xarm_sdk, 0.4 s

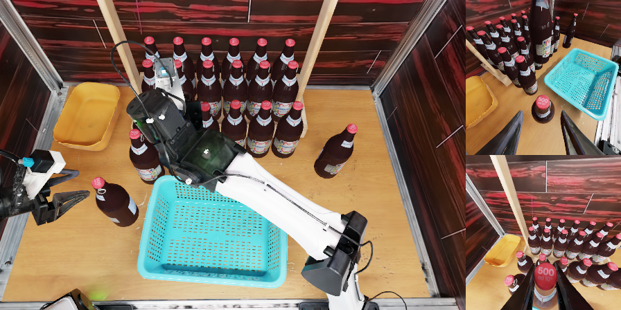R 402 90 371, 93 16 -34, 17 -98 -1, 29. L 251 291 262, 50 -70 -51, -82 -58 1, 56. Camera -7 -12 867, 48 -4 -88, -1 -100 3
right.set_servo_cartesian([402.0, 90.0, 370.8, -178.8, -70.2, 8.8])
right.set_gripper_position(259)
left.set_servo_cartesian([251.5, 290.9, 261.9, 179.3, -59.3, -54.0])
left.set_gripper_position(504)

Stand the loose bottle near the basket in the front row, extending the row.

right.set_servo_cartesian([398.9, 98.7, 318.9, -179.2, -70.0, 9.4])
right.set_gripper_position(0)
left.set_servo_cartesian([257.2, 283.2, 250.4, 179.8, -59.3, -54.7])
left.set_gripper_position(508)
